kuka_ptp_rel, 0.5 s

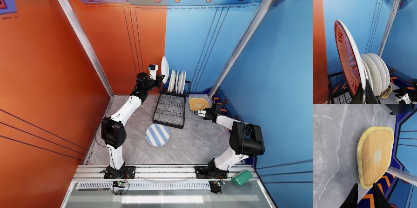R joints -12 101 56 1 -6 -93, 450 -380 77, 72 -4 -70, 69 -10 72, 27. L joints -22 113 107 10 25 -14, 527 13 412, 69 -72 5, -72 -67 19, 6. Camera -56 58 795, 65 0 -76, 0 -100 0

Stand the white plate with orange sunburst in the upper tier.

R: PTP_REL {A1 -0.12, A2 1.66, A3 0.26, A4 0.83, A5 0.28, A6 -1.48}
R: GRIP(27.9)
L: PTP_REL {A1 -0.16, A2 2.34, A3 3.04, A4 -1.38, A5 -0.12, A6 0.86}
L: GRIP(0.0)
